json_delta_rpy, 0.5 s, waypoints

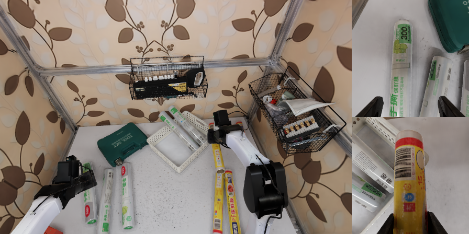R 491 -275 137, 54 -1 -84, -11 -99 -5, 39. L 315 333 128, 56 15 -82, 34 -94 6, 69. Camera -55 -57 869, 70 -3 -72, -7 -100 -2

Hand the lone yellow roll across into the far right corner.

{"right": {"position": {"x": 70.9, "y": -125.0, "z": -49.2}, "rotation": {"roll": -16.1, "pitch": 0.3, "yaw": 1.0}, "grip": 0.29}, "left": {"position": {"x": -6.7, "y": 9.4, "z": -10.4}, "rotation": {"roll": 2.9, "pitch": 2.0, "yaw": 0.6}}}
